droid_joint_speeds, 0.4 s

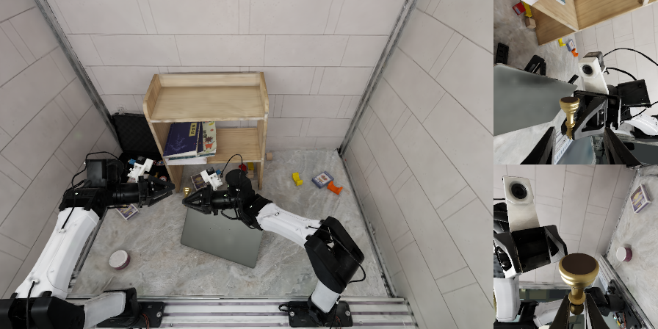R joints 45 97 65 22 -45 75, 264 118 278, 0 99 -13, 16 -13 -98, 13. L joints 4 70 68 -46 62 -27, 285 170 316, 35 -86 -36, -17 -44 88, 44. Camera -120 -64 909, 65 -1 -76, 0 -100 0

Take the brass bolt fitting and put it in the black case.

[0.01, 0.00, 0.00, -0.01, 0.02, -0.01, 0.91, 0.00, -0.01, -0.01, 0.01, -0.02, -0.01, 0.52]
